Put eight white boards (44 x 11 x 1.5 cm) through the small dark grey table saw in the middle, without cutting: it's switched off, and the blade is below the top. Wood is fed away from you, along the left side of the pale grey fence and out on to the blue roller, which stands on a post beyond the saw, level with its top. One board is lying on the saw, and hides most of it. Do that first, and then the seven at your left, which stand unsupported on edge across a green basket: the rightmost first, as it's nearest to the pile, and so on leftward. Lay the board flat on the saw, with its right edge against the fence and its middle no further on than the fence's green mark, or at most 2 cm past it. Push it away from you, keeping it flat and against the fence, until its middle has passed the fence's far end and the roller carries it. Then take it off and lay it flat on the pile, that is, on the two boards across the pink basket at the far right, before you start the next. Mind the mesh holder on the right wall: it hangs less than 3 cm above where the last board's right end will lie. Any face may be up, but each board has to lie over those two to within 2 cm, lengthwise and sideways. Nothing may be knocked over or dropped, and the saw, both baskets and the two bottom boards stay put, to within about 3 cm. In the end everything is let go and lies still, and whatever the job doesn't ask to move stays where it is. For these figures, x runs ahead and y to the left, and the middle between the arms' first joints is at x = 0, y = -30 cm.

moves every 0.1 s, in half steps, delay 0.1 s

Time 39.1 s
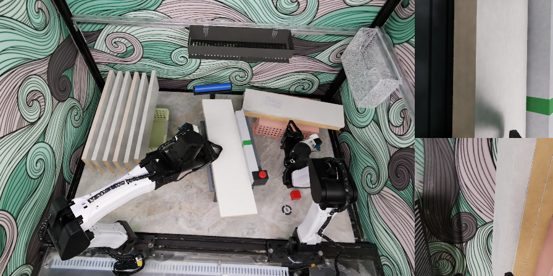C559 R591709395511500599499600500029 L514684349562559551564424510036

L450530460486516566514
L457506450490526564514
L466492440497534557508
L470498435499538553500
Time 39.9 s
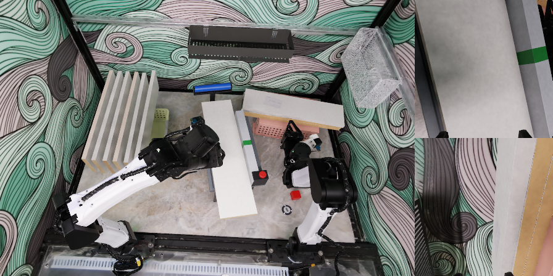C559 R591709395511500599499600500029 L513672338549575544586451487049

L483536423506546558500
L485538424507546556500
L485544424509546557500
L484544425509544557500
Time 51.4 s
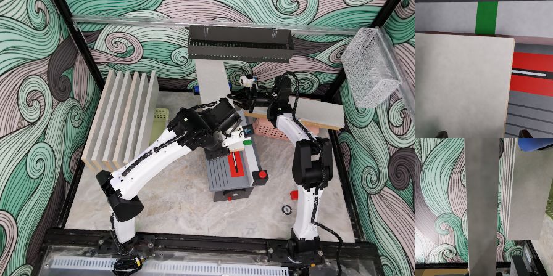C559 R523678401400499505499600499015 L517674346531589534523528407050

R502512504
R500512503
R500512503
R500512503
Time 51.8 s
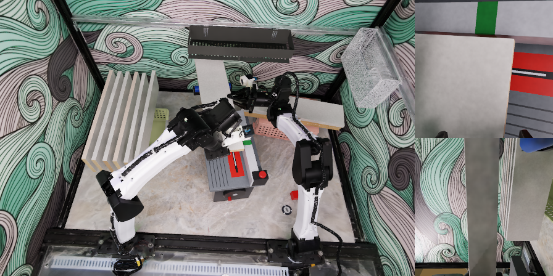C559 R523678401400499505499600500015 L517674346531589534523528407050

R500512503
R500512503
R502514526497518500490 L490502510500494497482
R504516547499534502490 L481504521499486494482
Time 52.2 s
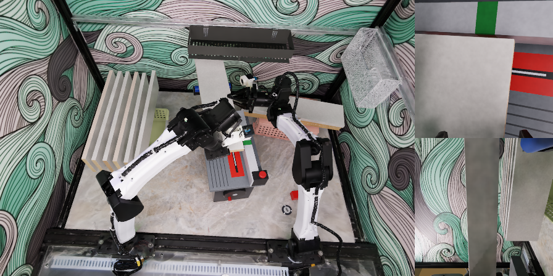C559 R523678401400499505499600501015 L517674346531589534523527407046

R509512560499550504490 L465506532499480492490
R517510566499560504490 L454498541501472488500
R526498560499562504490 L444492549500466486500
R535476551505564506490 L442492552501464484500
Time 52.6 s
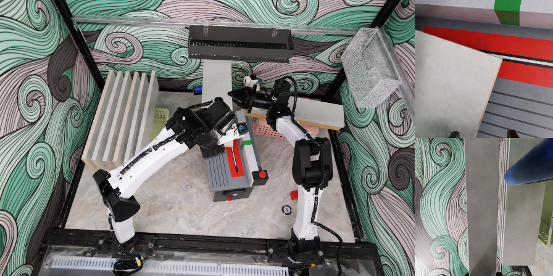C559 R524683409403499525499600499015 L512678350528590534530526408033

R545450534513564506490 L437498556501462484500
R554424521519562508490 L434502556499460484500
R544426514519546508490 L456496542500470486500
R548422509520544507490 L456494542500470486500
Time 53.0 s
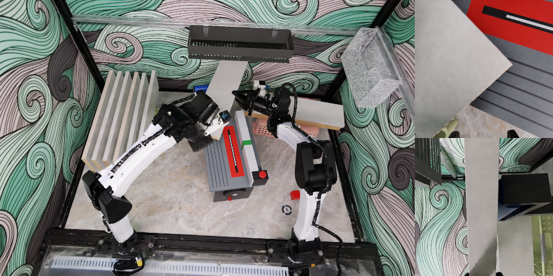C559 R530686415414502551500600496015 L501680359524589538548523415033

R551422504521544508490 L450498543500468486500
R547424496520538507490 L453498536500472486500
R551416497521540508490 L443498543502468487500
R556408497523542509490 L442498548502466487500
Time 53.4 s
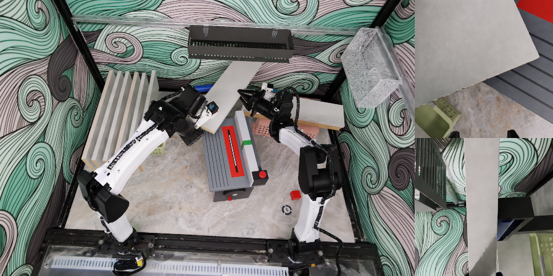C559 R536686416425504567500600494015 L494682365522589540560520423033

R552410495525538510490 L447496544502470487500
R558406497525540510490 L442500548501466488500
R566406497526542511490 L440504548499464487500
R565408494526538511490 L445504544499466487500
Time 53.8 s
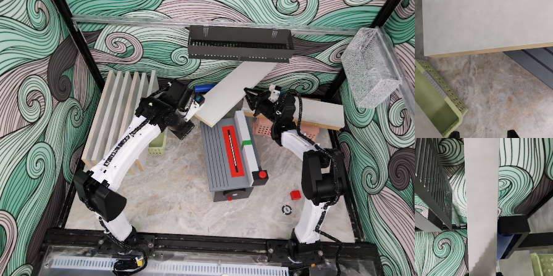C559 R542685417438505579500600494015 L485683372518589543572517433033

R576408492526540511490 L440510548499466487500
R587406490529542511490 L440516551498464489500
R582404487529540511490 L444518549498466489500
R590406482532542510490 L443522553495464489500
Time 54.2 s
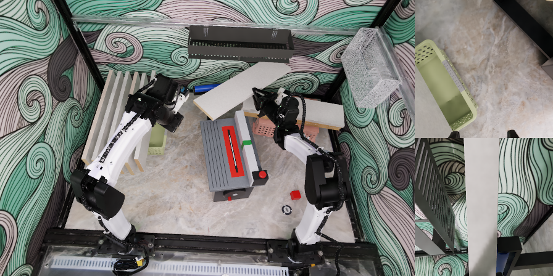C559 R552685418453506588499600493015 L475684379515588545583514446033

R595408476534544511490 L439526555495464489500
R586410475534540511490 L445524552494468491500
R591416468535540510490 L443514553497468491500
R592418462535540510490 L445508554500466490500
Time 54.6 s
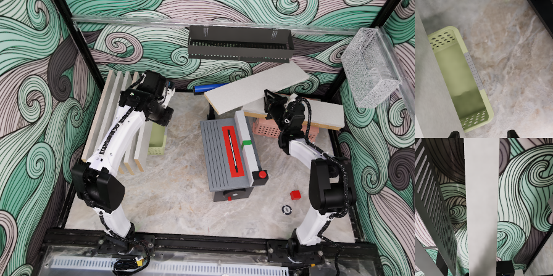C559 R564686416471506596498600493015 L465689386510589544592509461033

R586420460536536508490 L449504552502468490500
R586426457539536507490 L447506551501468491500
R585432455540534506490 L447508551501470491500
R580438451540532506490 L447506551501470491500
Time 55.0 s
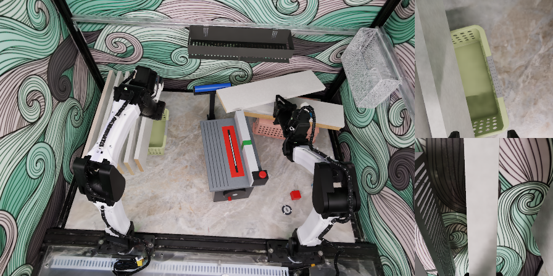C559 R576690412488506599497600494015 L457691393506590544597506475033

R579444453539532503490 L447508548501470491500
R576448453540532501490 L448508547500470493500
R571448454540532501490 L452508544500472493500
R563464466536532501490 L465504532499480494500
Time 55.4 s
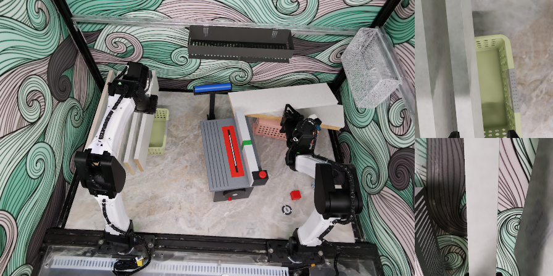C559 R587697406502505600497600495015 L449692400503590544599503488033

R555482477530534499490 L479502517500486497500
R549502485526536498490 L488500506500492497500
R538524490518534498490 L491498503500494497500
R532528493516532499490 L491500503
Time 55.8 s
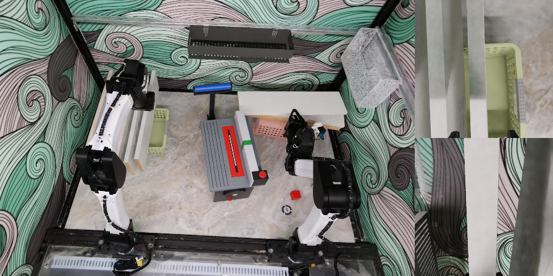C559 R594702404517502598498600498015 L446693403502590545600502493033

R519516497516528499490 L492500504
R512496496520522499490 L493498503
R511478498523518499490 L496500502
R513478499520518499490 L497502500
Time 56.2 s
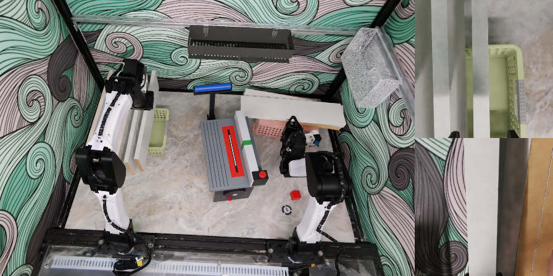C559 R596712404528506596499600494015 L446692403501589545600501495033

R513482502517516500490 L499504502
R512486504514514500490
R510492502513514499490
R509496501510512500490
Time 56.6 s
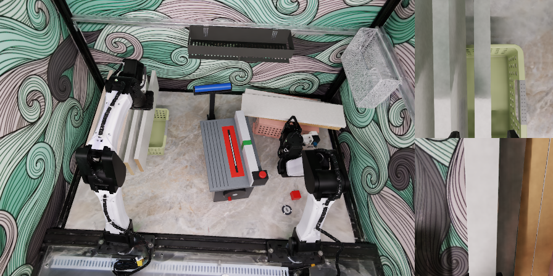C559 R597713405532503595499600497015 L445693403501590544600501495033

R509502501508512499490
R510502500506512499490
R508502499506510499533
R509502497506510499533
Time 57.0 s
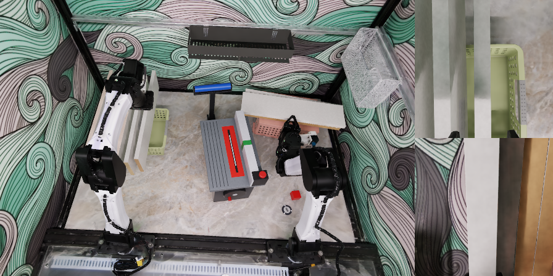C559 R597713405534501594499600499019 L445693403501590544600501495033

R511504495503508500525
R506528492494506498500
R506528492494504498500
R506528492494504498500
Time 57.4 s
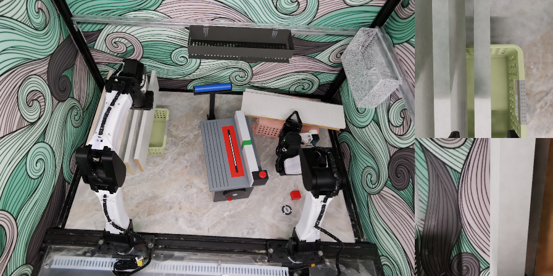C559 R597710406536497593499600504048 L445693403501590544600501495033

R505526493493504500500
R505526493493504500500
R505526493491502499500
R505526493491502499500
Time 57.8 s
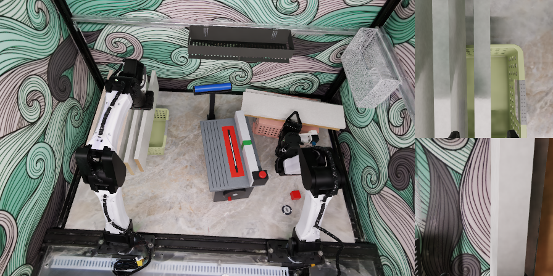C559 R597710406537495593500600505048 L445693403501590544600501495033

R502524494490500500500
R500524497490500500500
R497522500492498501500
R497520500493498500500
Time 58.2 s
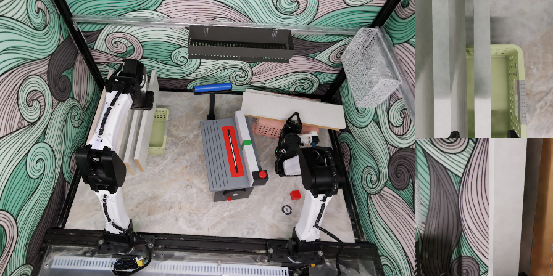C559 R598711405539496592500600505048 L445693403501590544600501495033

R497518500493498500500
R497516500493498500500
R496510502
R496504502
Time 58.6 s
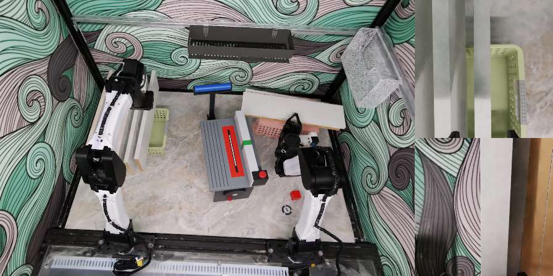C559 R598713405539498592500600502048 L445693403501590544600501495033

hold
hold
hold
hold
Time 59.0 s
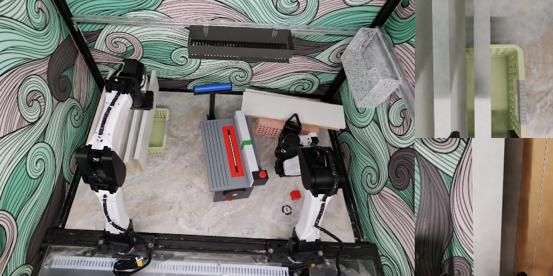C559 R598713405539500592500600500048 L445693403501590544600501495033

R500496500
hold
R499496502
R499496502
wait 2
R500500486502496501500
R501504471500492500500
R501506457500492500500
R503492453504496501500
R505476469509498501462
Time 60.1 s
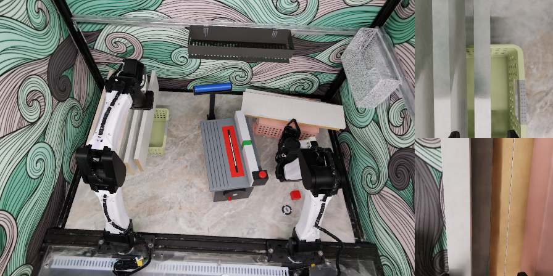C559 R597718400535504594500600496048 L445693403501590544600501495033

R504472483510500500462
R503464495513500502480
R504464498512502501500
R505468496512502501500
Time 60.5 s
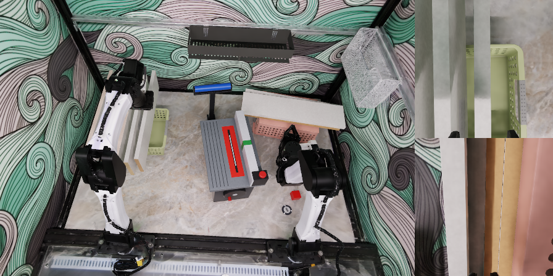C559 R597719398534504594500600496009 L445693403501590544600501495033

R505470496510502500500
R505472496509502501500
R507484505506502502500 L500510500
R506500512 L498518499
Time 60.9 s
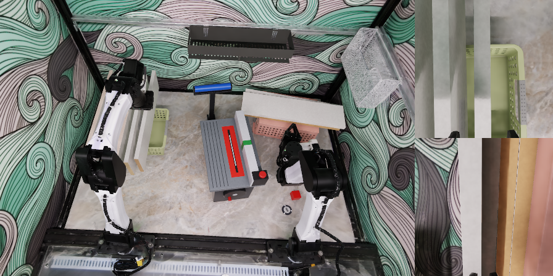C559 R597715398534500594500600500009 L445693403501590544600501495033

R506508523 L498528499
R506510533 L498532499
R505516538 L498524499
R505530535493500500500 L499516502
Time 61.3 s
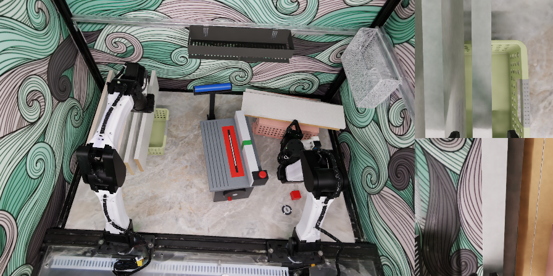C559 R598712400535496593499600505009 L445698403501591542600501495033

R503536534488498499500 L498514499
R504536537488498499500 L498510499
R504536537488498499500 L498506499
R501536537488498499500 L498504499
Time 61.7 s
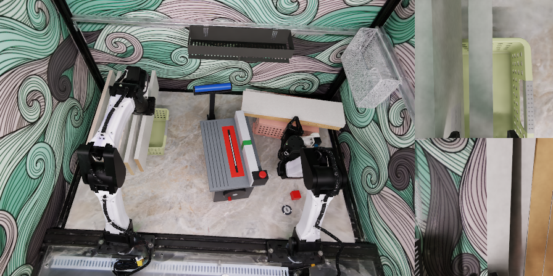C559 R599711404536495593499600506009 L445702404501591542600501495033

R500538532488498499500 L500502497
R499538526488498499500 L498502496
R496538509488498499500 L498498496
R494538498488498499500 L499498494
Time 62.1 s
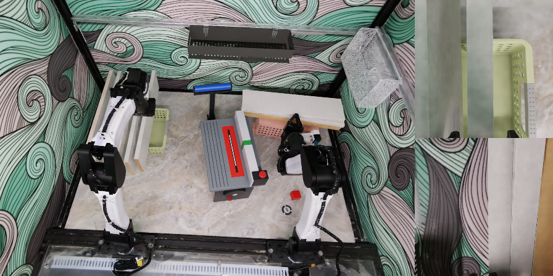C559 R600711407536495593499600506009 L445704404501590543600501495033

R484526474488486499500 L497496493
R475516456487478498500 L497494493
R473500454491476499500 L497492493
R475472470500476500522 L497492493
